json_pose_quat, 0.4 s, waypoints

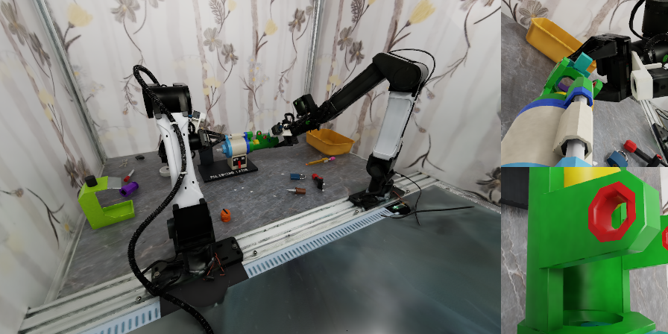R 388 -123 106, 63 52 -57, 68 -2 73, 56. L 392 119 151, 3 -100 -1, -82 -3 57, 34. Camera -328 326 430, 80 -37 -48, -42 -91 0
{"right": {"position": [0.388, -0.123, 0.106], "rotation": [0.096, 0.551, 0.695, 0.452], "gripper": 0.056}, "left": {"position": [0.392, 0.119, 0.151], "rotation": [0.620, 0.634, -0.319, 0.335], "gripper": 0.034}}

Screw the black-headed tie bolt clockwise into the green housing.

{"right": {"position": [0.379, -0.103, 0.116], "rotation": [0.075, 0.519, 0.706, 0.476], "gripper": 0.015}, "left": {"position": [0.398, 0.124, 0.147], "rotation": [0.700, 0.707, -0.045, 0.086], "gripper": 0.035}}
